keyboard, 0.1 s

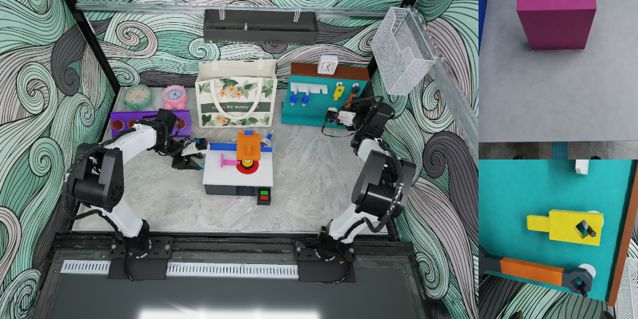R 424 720 659, 3 28 96, -2 -96 28, 50. L -136 822 477, 67 74 -2, -5 2 -100, 44. Camera 931, 1 86 51, 100 -1 0

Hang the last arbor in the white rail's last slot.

R> a17 f1 s4 k3 e2 j9 L> a3 r15 w1 i5 e1 j1
